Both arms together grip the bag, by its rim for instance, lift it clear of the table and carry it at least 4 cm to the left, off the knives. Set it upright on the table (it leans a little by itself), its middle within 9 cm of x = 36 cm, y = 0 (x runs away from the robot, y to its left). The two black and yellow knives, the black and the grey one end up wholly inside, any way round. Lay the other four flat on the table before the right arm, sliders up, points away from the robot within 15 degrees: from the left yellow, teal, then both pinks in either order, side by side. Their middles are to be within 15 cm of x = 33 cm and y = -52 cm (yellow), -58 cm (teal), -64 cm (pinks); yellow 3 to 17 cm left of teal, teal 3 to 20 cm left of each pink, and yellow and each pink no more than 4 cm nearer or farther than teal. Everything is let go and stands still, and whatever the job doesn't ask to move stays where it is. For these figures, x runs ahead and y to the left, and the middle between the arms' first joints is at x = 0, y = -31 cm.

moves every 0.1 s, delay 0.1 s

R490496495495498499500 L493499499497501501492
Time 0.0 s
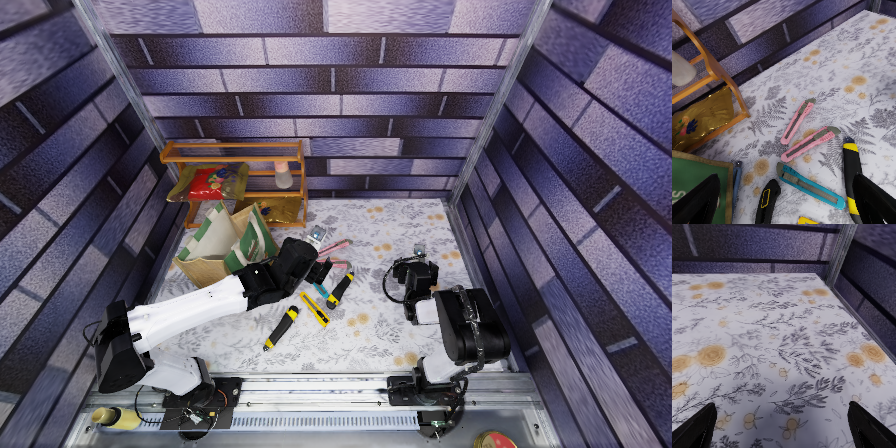C551 R568704377522539589598491480094 L483664359526550582586528457094

R479492490490496498500 L485498497493501502492
R471481490490494497489 L479493497492501501483
R467473492491494497489 L474485498492500500487
R470478490490495496494 L475476498494500497493
R479489489489497496500 L481477498496500497500
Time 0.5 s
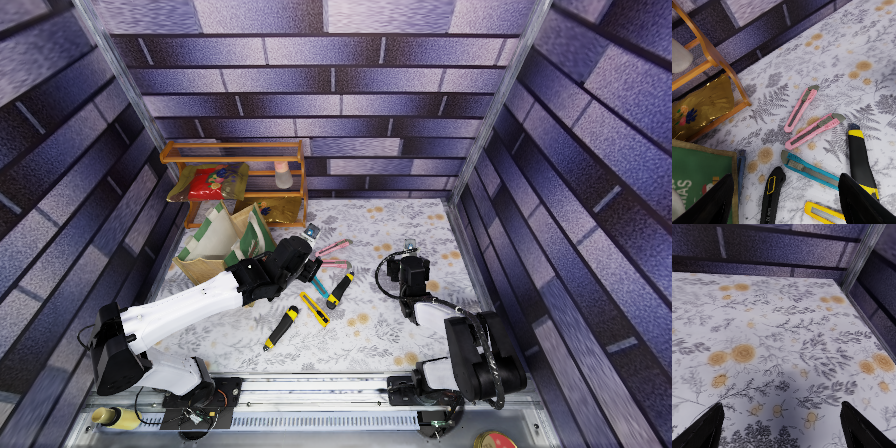C551 R555694375513545588599486492084 L476663360525558578586525455074

R480491487488497496492 L481478498495500497487
R478487486488497496492 L479479499495500498487
R471479485489495496500 L475475500495499497493
R481483488492497497500 L481479498497500498500
R483484488492498497493 L484480496497501498491
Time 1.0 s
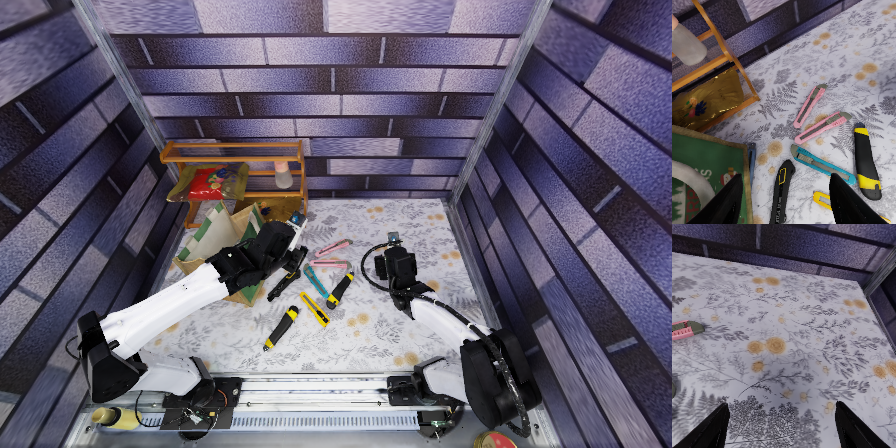C551 R544687372507554584598482503074 L469657362525561575588519456059

R481484488492497497493 L485483496497501498491
R472476489493494498500 L481481499497500498500
R478477492495496499500 L484481498
R480478491495497499493 L485481498499501498495
R478479490494496498493 L485483497498501498495
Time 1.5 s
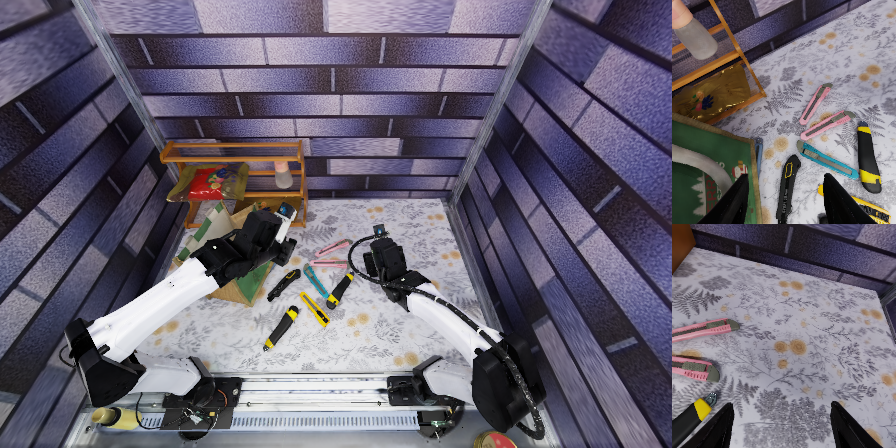C551 R534680370501559580597481513066 L464654363525563573588516456050

R472475490494494498500 L482483498497500498500
R478480493495496498500 L485484497
R478483491494495497492 L484486497498501498500
R476485488492494496492 L482488497497501498500
R470479487492492496500 L479487498497501497500
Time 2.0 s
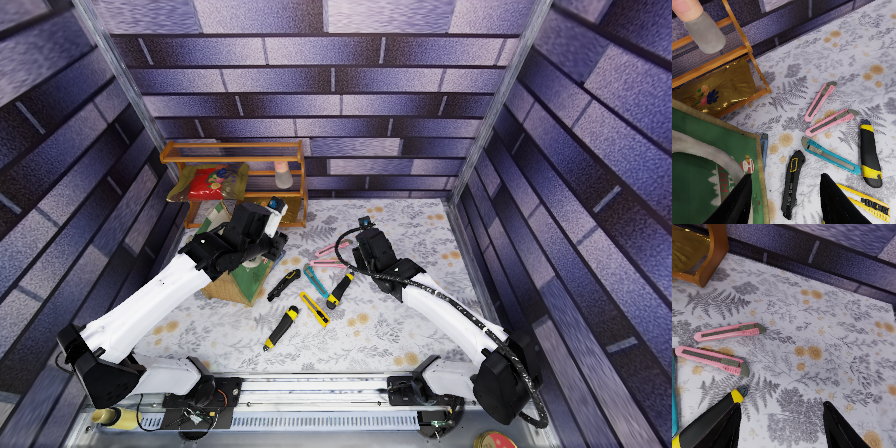C551 R522670368493564577595480525055 L458653364524566571590512458048

R480485490494495497500 L486486497498501498500
R481486489494495497493 L487488495498502498500
R478487487492494497493 L486489496498501498500
R469480487492491498500 L481491497497500498500
R477484489494493499500 L485490497
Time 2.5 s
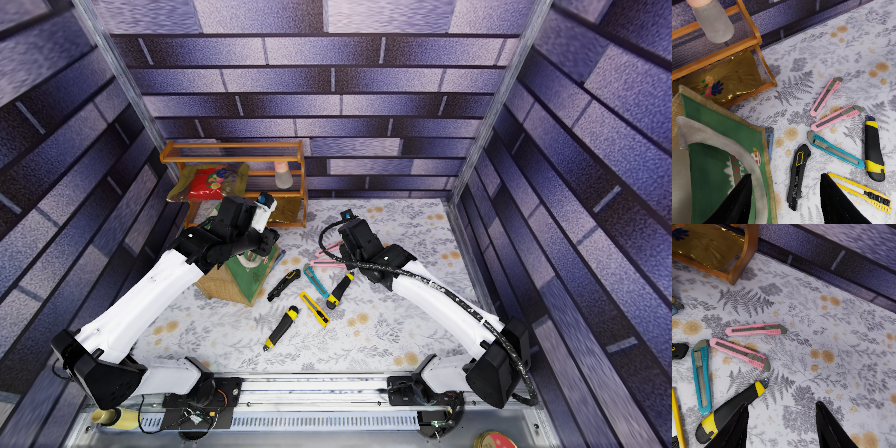C551 R509660365486568572591480537049 L450652366524569568591508460048

R478485489495493499493 L486489495498501498500
R476485489494493498493 L486489495498502498500
R467479489495491499500 L481490497497501498500
R473483491496492500500 L486490496
R474486490496492500500 L484491496497501498500
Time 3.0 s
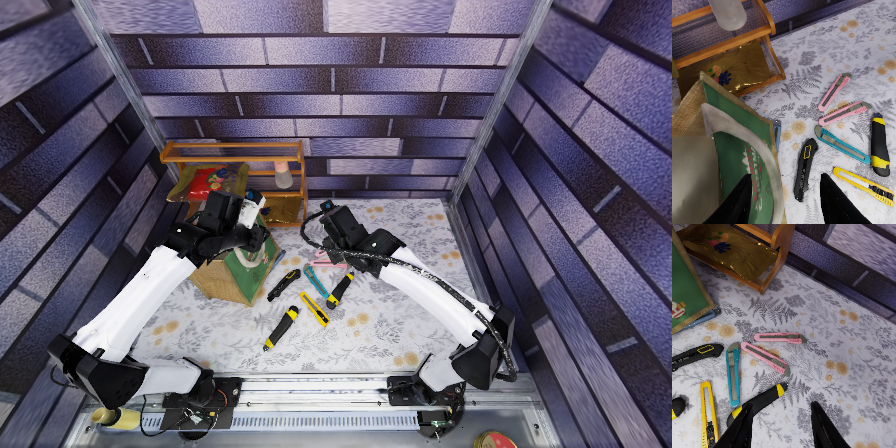C551 R498652362479570568586481546042 L444652367523572566592505462048

R472486490496490500500 L481492497496501498500
R473487492497491500500 L482492498496500498500
R468491490497488501494 L481494498495500498500
R465494489496486501494 L480498498494501498500
R471496490497488500500 L484500498494501499500
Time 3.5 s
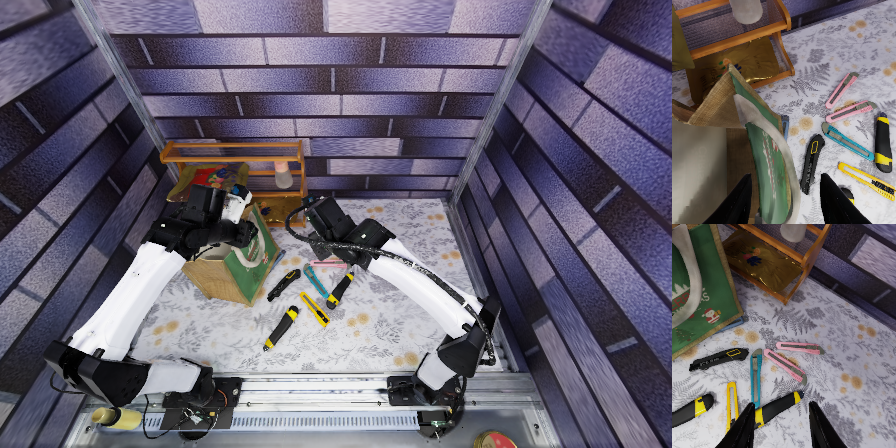C551 R487647360470571563581484557036 L436650368523574563594500465048

R466498490498486501500 L482500498494501499500
R463500489498484501500 L481499498493501499500
R469500491499487501500 L486498498495502498500
R465500491499485502500 L482498498494501499500
R462499490500484502500 L481499497493501498500
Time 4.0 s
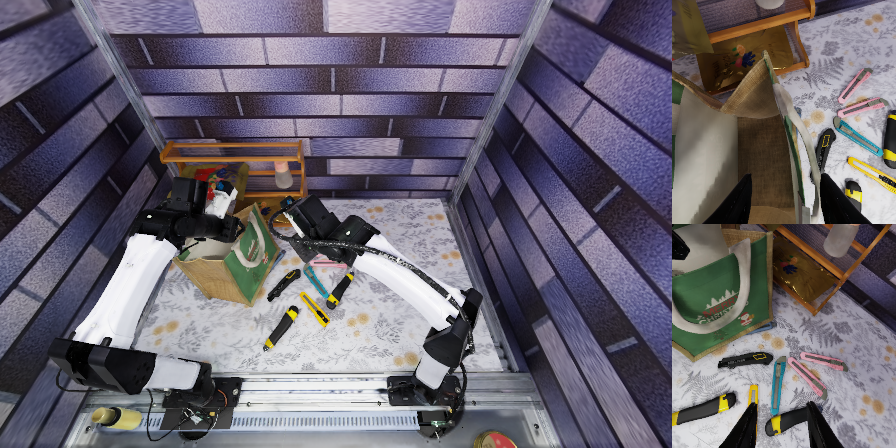C551 R476648357460573555571487569036 L427651369522577559595497469048

R453495489501481504500 L477498499492500498500
R448495488502480505500 L472500499492499498500
R448496488503479506500 L475501497491500498500
R448495489504479507500 L475501497491501498500
R448494489505479508500 L476501497491501497500
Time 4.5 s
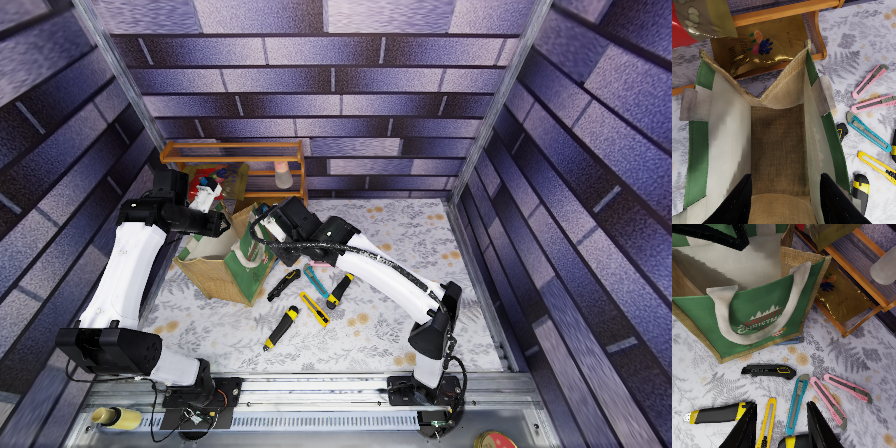C551 R460649354446571545554488583036 L415651372520582554597493475048

R447492488505479508500 L476501496490501497500
R446492488506480509500 L476502495490500497500
R446491487507480509500 L476501495490500497500
R447493487507480510500 L476502496490500497500
R448492488508481510500 L477501497491500498500
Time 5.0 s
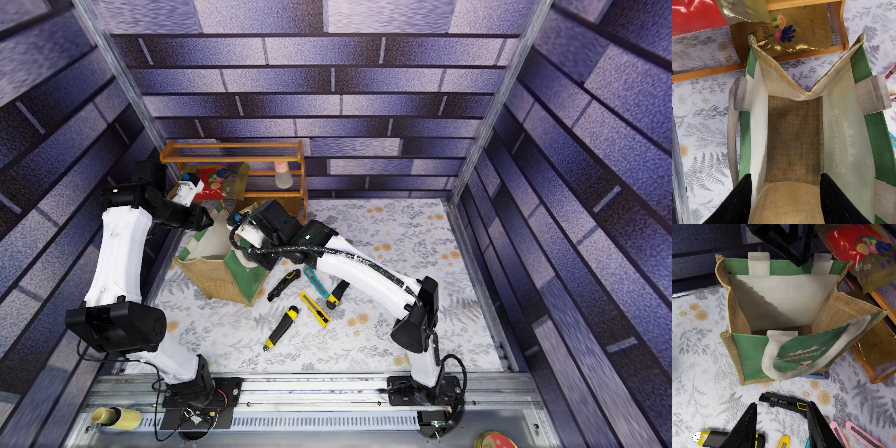C551 R441649350432565534535487593036 L402651374519586548598489481048

R462492491506485508500 L487502495493501498500
R465493493506488508500 L491503495494501498500
R468494494506489507500 L493503496495502498500
R468495494506490507500 L491502500496501498500
R471501495504492505500 L493503499496501498500
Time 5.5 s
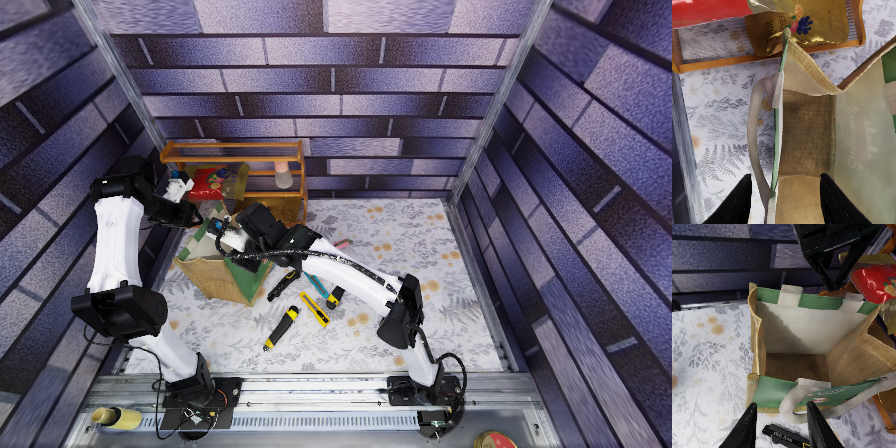C551 R430649348424558528522483596036 L395652376517588544598489484048

R477504497503494503500 L497503498497501497500
R481503498502496503500 L500501496498502497500
R484502499502497503500 L501500496498502498500
R486501498501497503500 L501500497498502498500
R486501498501497503500 L501500498498501498500
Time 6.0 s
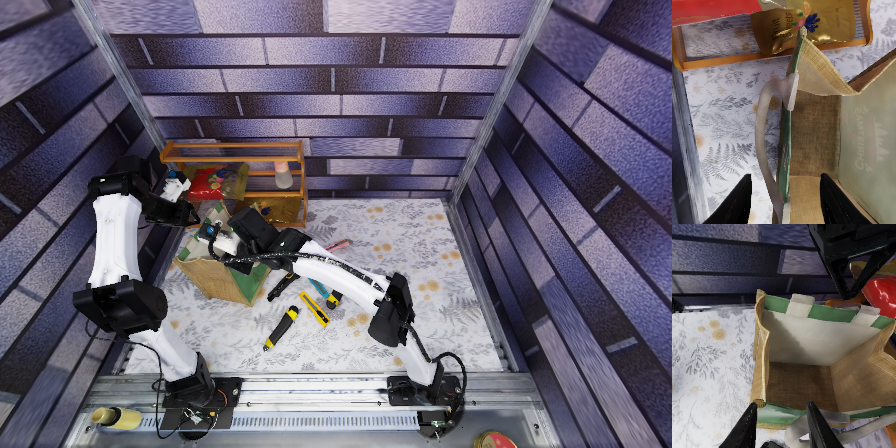C551 R425653348423558526519482596036 L393654377518589542598488484048

R485502498501497502500 L501501497498501498500
R486502498501498502500 L501501497
R488501497501498502500 L501500496
R491500497 L501500497
R492498498 L501500497
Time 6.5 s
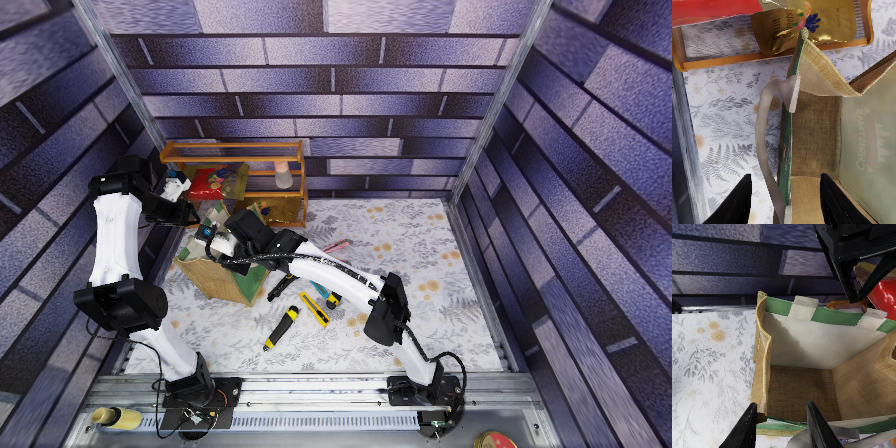C551 R423654348422558526519482597036 L393654377518589542598488485048

R492498498 L501500496
R492499498 L502500496
R492499498 L502499497
R494499498 L502499498
R496499498
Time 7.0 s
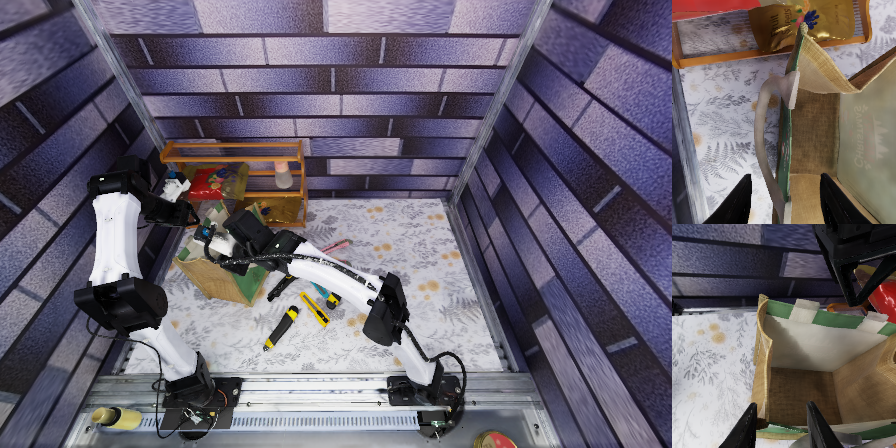C551 R421654348422557526518481597036 L393654377519589541598486484048

R498498499
R499498499
hold
hold
hold
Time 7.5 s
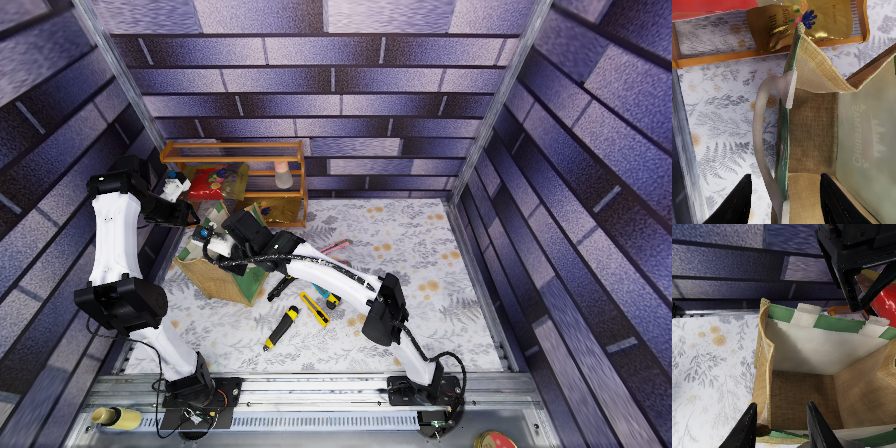C551 R421654348421556525518481597036 L393654376520589541598486484048

hold
R495498496500499502500
R490496492500499504500
R484503494500499503500 L502510511503501501500
R482511498 L503517519506502501500
R486515504 L504517522507502501500
R489517507 L505510519508501502500
R491512507 L507503517508501502500
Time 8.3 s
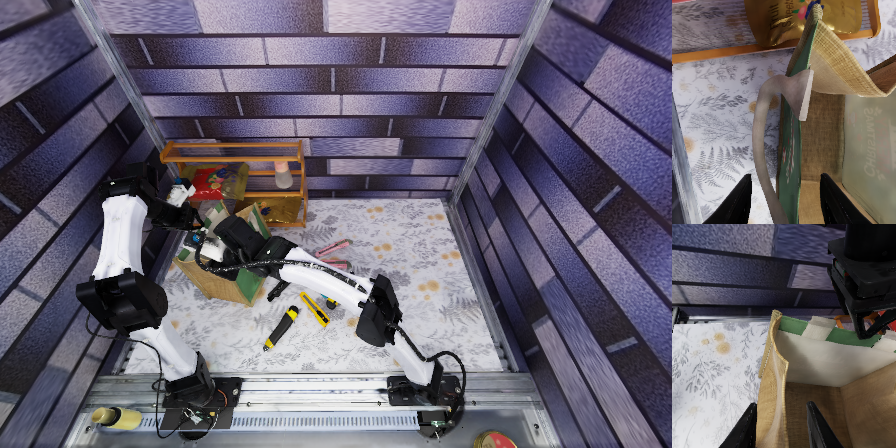C551 R415657346420555524515481597036 L393662380520589540597485483048

R490506506 L508504511506500501500
R491505506 L506502508505500501500
R493505505 L505501506504499501500
R496505503 L505496505505499501500
R496504503 L506496503504499501500
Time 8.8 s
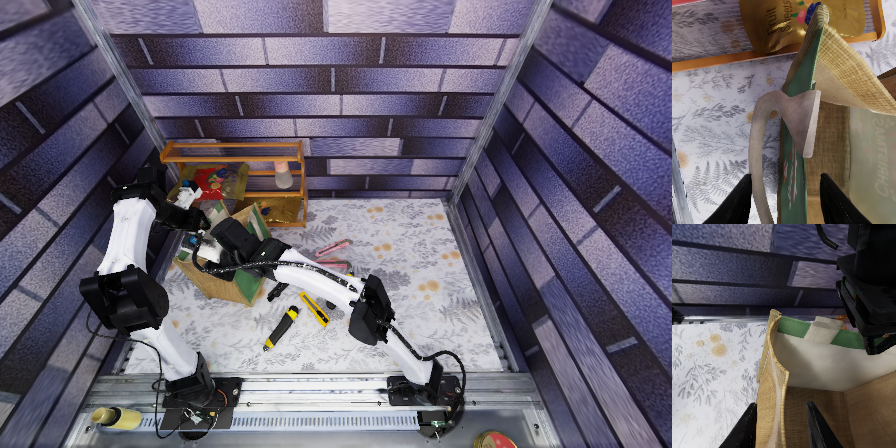C551 R411660348419554524515480597036 L394668383521589541597485482048

R496504502 L506497500502499501500
R496505503 L506497498
R497507503 L506498497501499501500
R498506503 L504497498
R499505503498502499492 L503493499502499501489
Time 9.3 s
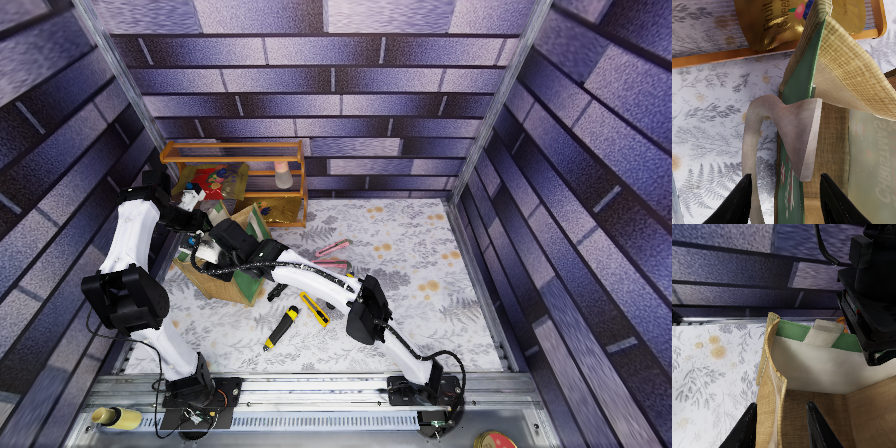C551 R410660348419553524515480597034 L396670383522589539597484482045

R500504502498502499492 L502493499502499501489
R500505502498502499500 L502493499502499501495
R502506501498502498500 L502493499
R502507501498502498500 L502493499
R502506501498502498500 L502493499
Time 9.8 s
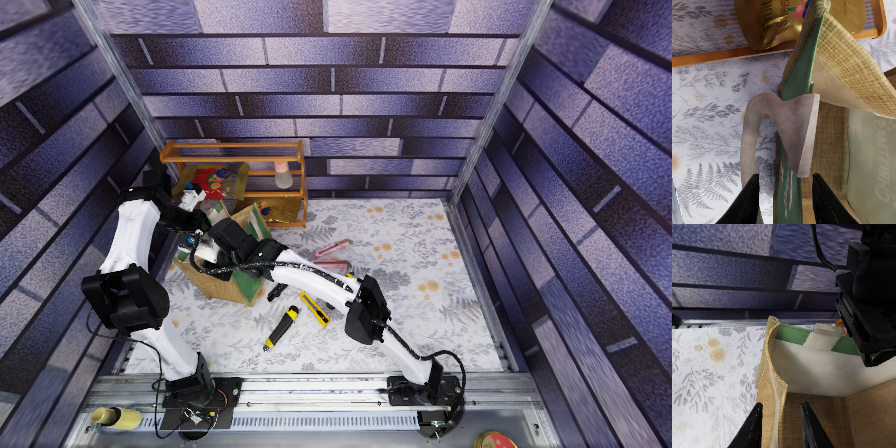C551 R409660348418552524516480597029 L396670383522589539597484482037

R502506501498502498472 L502494500502500501463
R502506501499501498471 L500496500502500501463
R502505501499501498490 L499499500501500501486
R502506502 L498500501
R502506502 L498500501
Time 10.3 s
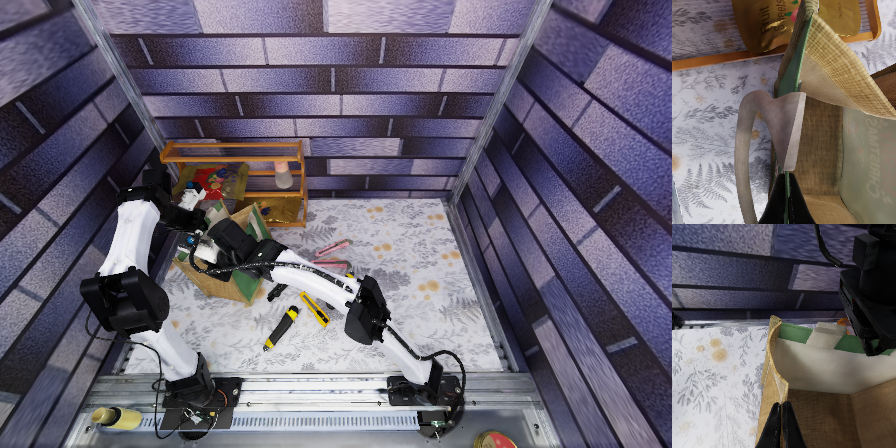C551 R409660348418553523516482597004 L397668383522589541597485482003

R502505502 L498500501
R502505502 L498500501
R502505502
R501505501
R501505501
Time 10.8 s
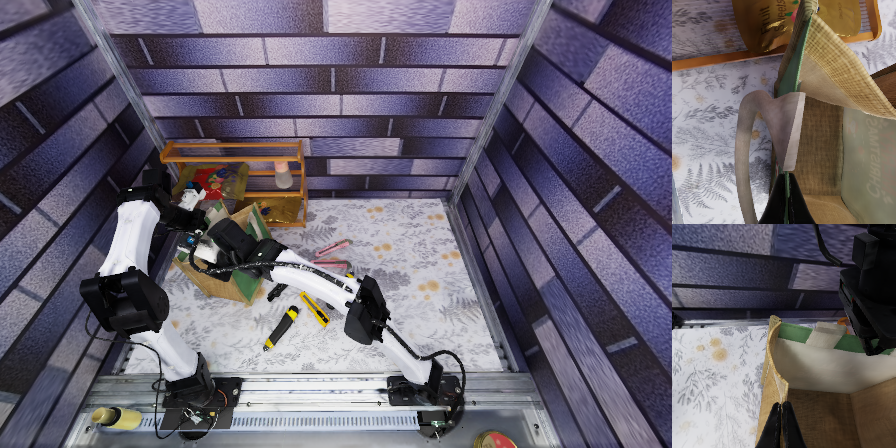C551 R409660348418553523516482597004 L397668383522589541597485482003

R501505500
R501505501
R501505500
R501505500
R501505500
R501505500
R501505500
R501505500
R501505500
R501505500
R501505500
R501504500
R501504500
R501504500
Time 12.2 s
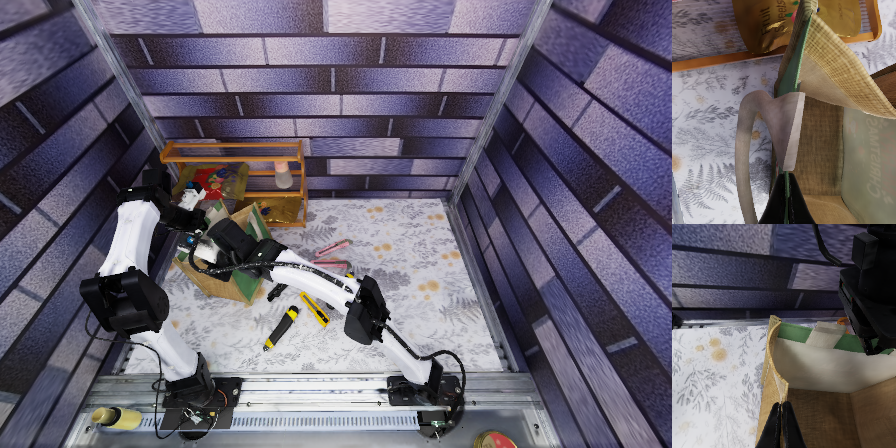C551 R409660348419553524516481597004 L397668383521589541597485481003

R503501499499500497497 L500495498499500500499
R504497497498500496497 L501490495497500500499
R500486496499498500497 L497483494498498502499
R497477494500496503497 L494477494499497503499
R494475488502492508497 L488479488500494505499
R490472481504488512497 L482481483501492507499
R489476474505484515498 L476483473502488509499
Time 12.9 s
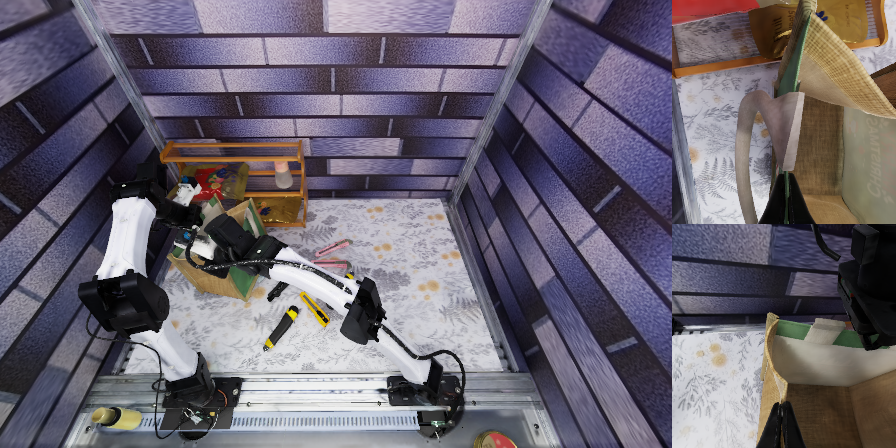C551 R407657348416550523516481597004 L393663382513589543599493485003

R490474467507481517498 L472480465504485510499
R493479465507480517498 L473481462506484510499
R494484467507480516498 L475484464507484509499
R496494475506484513498 L481493472506487506499
R497502479505487509498 L486499480505490504499
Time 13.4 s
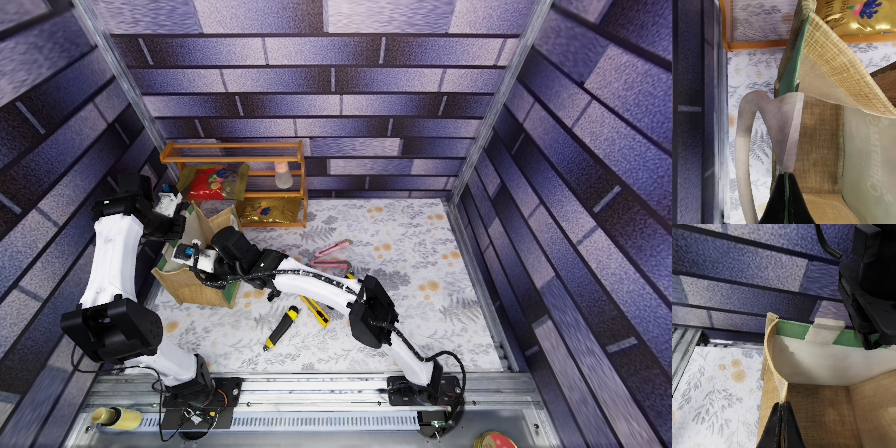C551 R404658337407536508500479598003 L382661368491588546600508504002

R500506485504491505498 L494504489504494501499
R502507489503493503498 L499506493504496499499
R503505492502495501498 L503504495503498497499
R504506493501496499498 L504505496501499497499
R503507494500497498498 L505506499500500496499
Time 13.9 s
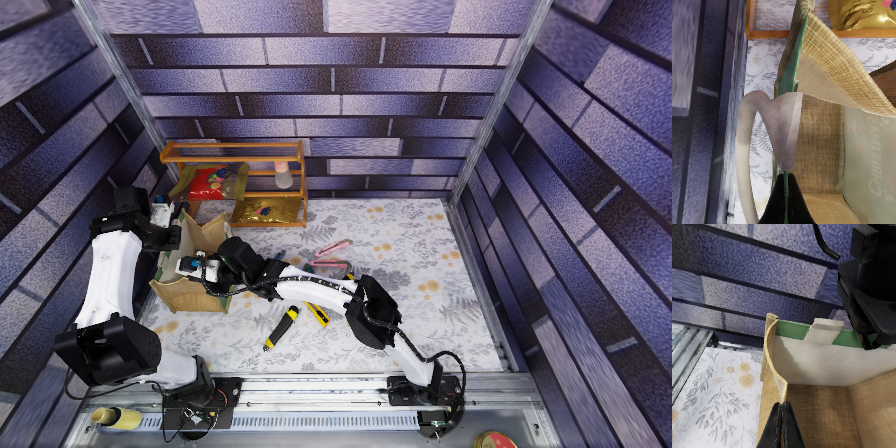C551 R404662335405531503496477597003 L380663364485586548599512510002

R503507495500497498498 L505506500499500496499
R503507495500497497530 L505506500499500496531
R503507495500497497530 L505506500499500496531
R502504495500497498519 L505506499499501496520
R501501495500497499500 L506506498498501496500
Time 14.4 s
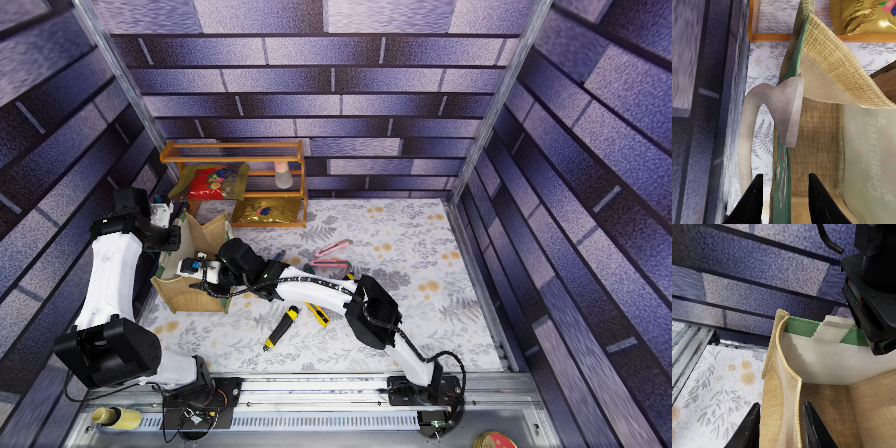C551 R404664334405532503495477597032 L380663365485586549599511511032

R501501495500497499500 L505505497498502496500
R502501496500497499500 L503504497498501497500
R503497496500498498500 L504498489496501498500
R505494495500497497500 L505492482494500498500
R506487495500497497500 L505484480495500499500
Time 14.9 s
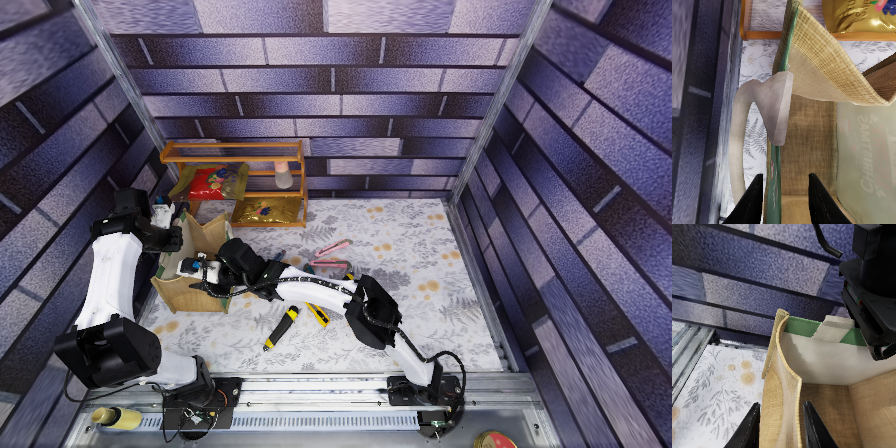C551 R404664334406533503495477597032 L382664363489588546599508510032

R506479495500497499500 L504475481
R514472495 L503472481
R521465494501497503500 L503472480
R524462494502497504500 L503476484
R521459494503497506500 L502482488500501500500
